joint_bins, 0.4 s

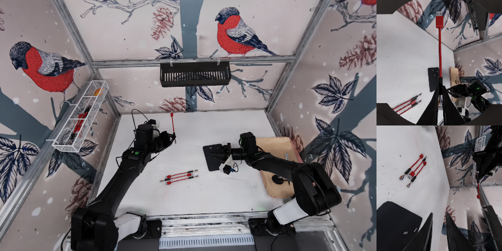R joints 18 91 43 10 -54 -108, 308 -62 150, 19 92 -35, 30 28 91, 25. L joints -13 71 54 -14 26 -46, 352 147 252, 65 -60 -46, -4 -64 77, 7. Camera -101 73 891, 64 0 -77, -2 -100 -1

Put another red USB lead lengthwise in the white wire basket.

138 141 162 72 177 139 73 147 134 176 59 105 178 0
